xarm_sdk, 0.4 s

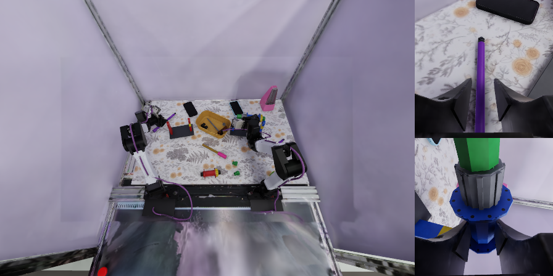R 444 -275 165, 96 -8 -26, 26 -3 97, 34. L 531 355 45, 73 -60 -32, -63 -78 1, 37. Camera -174 11 958, 51 2 -86, 1 -100 -2
right.set_servo_cartesian([443.8, -274.8, 164.9, 104.9, -0.3, 85.0])
right.set_gripper_position(328)
left.set_servo_cartesian([531.3, 355.2, 44.6, 178.9, -71.2, -38.0])
left.set_gripper_position(365)

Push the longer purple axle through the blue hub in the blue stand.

right.set_servo_cartesian([443.8, -274.7, 164.9, 104.9, -0.3, 85.0])
right.set_gripper_position(0)
left.set_servo_cartesian([540.6, 353.2, 29.5, 181.1, -71.3, -40.5])
left.set_gripper_position(355)
